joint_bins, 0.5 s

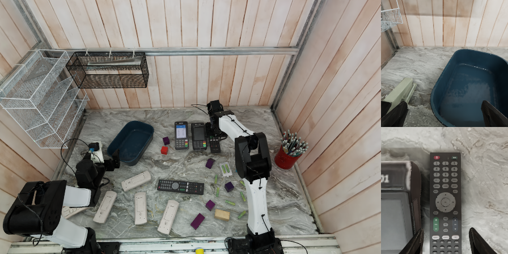R joints 14 127 103 -42 5 11, 514 -196 56, 41 1 -91, 3 -100 0, 58. L joints 2 89 16 60 3 -1, 381 307 109, 98 -3 -22, -2 -100 3, 93. Camera -138 -68 891, 64 -1 -77, -2 -100 -1

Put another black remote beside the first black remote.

131 111 128 112 121 112 158 128 128 128 128 128 128 255
